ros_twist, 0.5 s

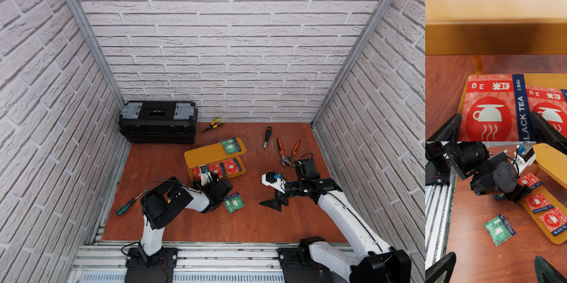R 207 -140 185, 15 80 -58, 98 -19 -1, 89. L 348 111 51, 87 32 -38, 34 -94 -1, 77. Camera -115 62 931, 61 0 -79, 0 -100 0

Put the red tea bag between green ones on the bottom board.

right_twist: {linear: {x: 0.000, y: 0.000, z: 0.000}, angular: {x: 0.00, y: 0.00, z: 0.00}}
right_gripper: {position: 0.089}
left_twist: {linear: {x: 0.003, y: 0.003, z: -0.022}, angular: {x: 0.00, y: 0.00, z: 0.00}}
left_gripper: {position: 0.072}
